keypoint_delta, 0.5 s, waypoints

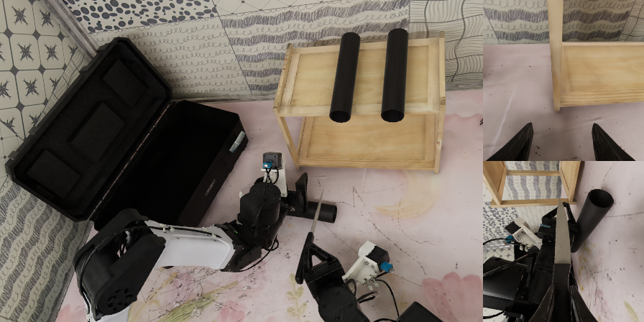R -107 773 312, -35 20 92, 6 98 -19, 18. L -143 816 506, 30 38 87, 95 -4 -31, 61. Camera 866, -25 79 56, 95 30 0

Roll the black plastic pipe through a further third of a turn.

R501507507497525494496489501 L494520496494519493503515492
